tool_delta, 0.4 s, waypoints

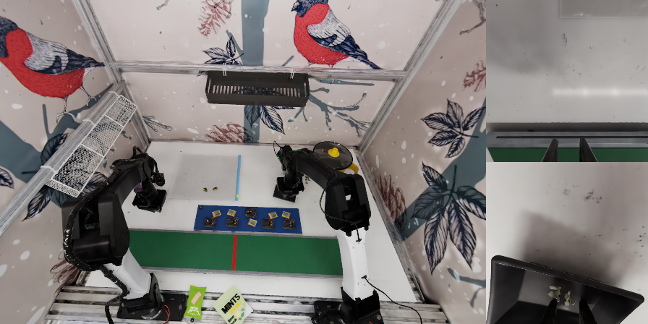R 201 783 493, 0 100 0, 100 0 3, 16. L -320 731 392, 0 100 -1, 100 0 -4, 20. Camera 809, 1 75 66, 100 -1 0

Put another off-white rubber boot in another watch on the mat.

R498500502500499500484 L500500500501500502501
